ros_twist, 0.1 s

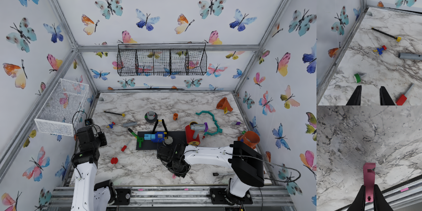R 111 -37 37, -2 -2 -100, -53 -85 2, 15. L 263 384 171, 74 22 -63, 29 -96 0, 29. Camera -114 60 881, 63 0 -77, -1 -100 0

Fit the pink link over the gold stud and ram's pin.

right_twist: {linear: {x: 0.046, y: 0.077, z: 0.020}, angular: {x: 0.17, y: -0.54, z: 0.48}}
right_gripper: {position: 0.000}
left_twist: {linear: {x: -0.002, y: 0.002, z: -0.005}, angular: {x: 0.00, y: 0.00, z: 0.00}}
left_gripper: {position: 0.029}
